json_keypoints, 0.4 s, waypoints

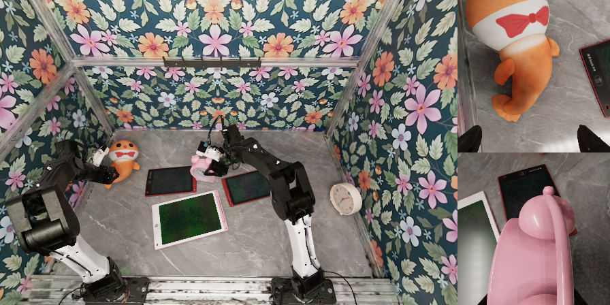R 418 22 124, 8 71 -70, 98 -17 -6, 49. L 393 437 121, 52 -9 -85, -21 -98 -3, 90. Camera -131 -67 898, 63 1 -78, 1 -100 0
{"right": {"points": [408.3, -63.1, 207.4, 383.9, 28.4, 125.8, 452.0, 16.5, 121.6]}, "left": {"points": [331.5, 448.3, 222.8, 381.6, 383.7, 119.2, 405.0, 491.2, 121.9]}}

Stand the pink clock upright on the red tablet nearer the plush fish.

{"right": {"points": [432.9, 53.6, 189.4, 408.1, 145.2, 110.4, 466.3, 141.7, 109.6]}, "left": {"points": [333.6, 449.7, 205.7, 381.4, 379.0, 104.6, 408.8, 487.4, 103.5]}}
